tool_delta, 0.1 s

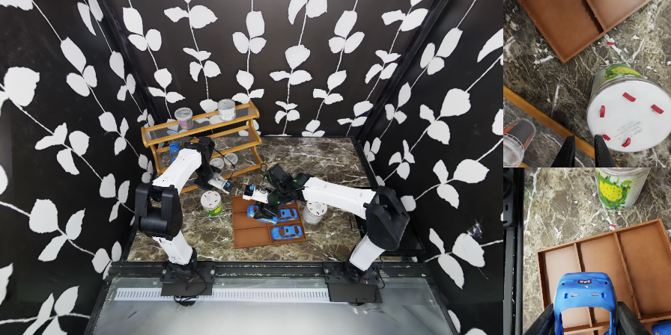R 27 746 359, -61 79 -7, 11 18 98, 50. L -157 741 466, 13 99 5, -48 10 -87, 17. Camera 873, 1 79 61, 100 -1 0

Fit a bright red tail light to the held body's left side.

R515500487498509499459 L516513502493509507499
